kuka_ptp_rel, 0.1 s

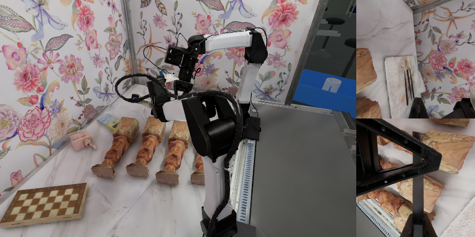R joints 22 86 80 -66 -21 -1, 276 -129 203, 14 44 -89, 47 -82 -33, 13. L joints -43 102 70 8 21 -67, 343 -97 210, 38 -84 -38, -7 -44 90, 1. Camera 11 595 675, 28 -75 -59, -94 -34 -1

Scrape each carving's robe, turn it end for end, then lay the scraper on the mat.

R: PTP_REL {A1 0.28, A2 -0.12, A3 -0.06, A4 -0.36, A5 0.51, A6 0.31}
R: GRIP(0.0)
L: PTP_REL {A1 -0.02, A2 -0.02, A3 -0.01, A4 -0.04, A5 0.01, A6 -0.06}
L: GRIP(0.0)
